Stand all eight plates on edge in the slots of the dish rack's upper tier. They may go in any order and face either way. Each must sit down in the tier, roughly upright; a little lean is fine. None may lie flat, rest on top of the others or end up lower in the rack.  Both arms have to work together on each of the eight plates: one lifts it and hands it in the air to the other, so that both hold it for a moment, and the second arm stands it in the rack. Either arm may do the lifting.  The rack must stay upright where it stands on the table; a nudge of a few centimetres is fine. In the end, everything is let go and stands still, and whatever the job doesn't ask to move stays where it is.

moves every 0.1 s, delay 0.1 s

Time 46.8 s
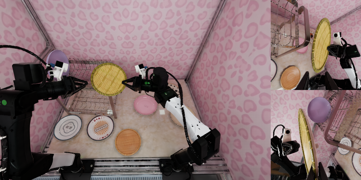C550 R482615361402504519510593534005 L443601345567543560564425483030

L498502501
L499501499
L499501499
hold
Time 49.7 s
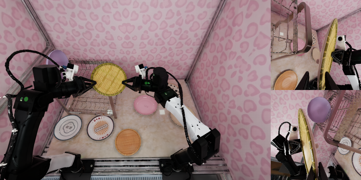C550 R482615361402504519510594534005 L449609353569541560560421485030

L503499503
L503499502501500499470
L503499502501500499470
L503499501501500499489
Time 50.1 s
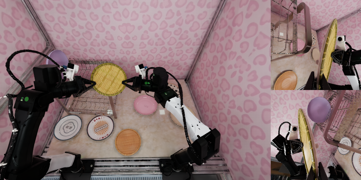C550 R482615361402504519510594534005 L450609353569541560560421485008

L502499501
hold
hold
hold
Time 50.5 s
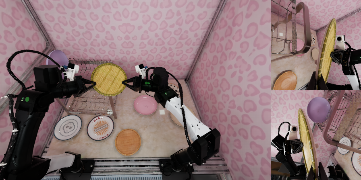C550 R482616361402504519510593534005 L450609353569540560560421484005

hold
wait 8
R500499499500500501522
R500499499500500501522
R504500499500500500516
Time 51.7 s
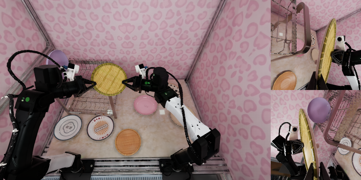C550 R482615361402503519509593534017 L450609353569540560559421485005

R510505501 L498497499
R523506499 L498497498
R535507495 L499497498
R546513494 L498497497
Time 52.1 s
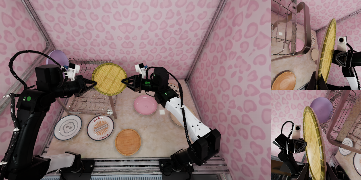C550 R482614361402502518508593535025 L451609354569540560559420486005

R548521494497499497500 L497497498
R535524495496498497500 L497497498
R527537501494498494500 L493492500503498503496
R522547506493499491500 L489487502505496504496
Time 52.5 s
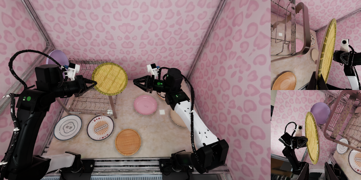C550 R498613360402501522509592537025 L451609354569540560559421484005

R518546506493500491500 L488487503505495504496
R518553510491502489500 L483486505506493505496
R516559513489502488500 L479486508506492507496
R515560514488502488500 L479486509505492507496
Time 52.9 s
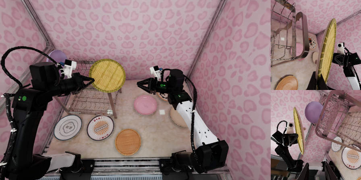C550 R503620362403507523515592537025 L448604355566538566562424482005

R517564516487502487500 L476486511506491509496
R519564515487502486500 L473487512507490511496
R519557513488502487500 L474489511506491511496
R521554512489502487500 L470490514506490513496
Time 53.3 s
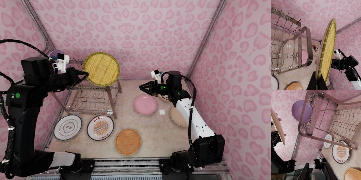C550 R506632366404517524525592531025 L442599359558536573568429481005

R524554512490502487500 L468491515506489514496
R523551511490502488500 L470494515506489514496
R525553510489502487500 L468496515506489515496
R525554509488501487500 L467497516506489516496
